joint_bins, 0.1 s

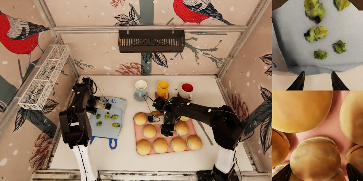R joints 37 111 78 -60 3 -34, 275 -105 54, -3 -6 -100, 95 -32 -1, 92. L joints 3 124 103 -66 2 110, 431 326 79, 4 -2 -100, -96 28 -5, 48. Camera -74 108 897, 61 -5 -79, -10 -99 -1

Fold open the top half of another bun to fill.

134 126 130 125 129 133 255 128 130 127 131 128 128 129
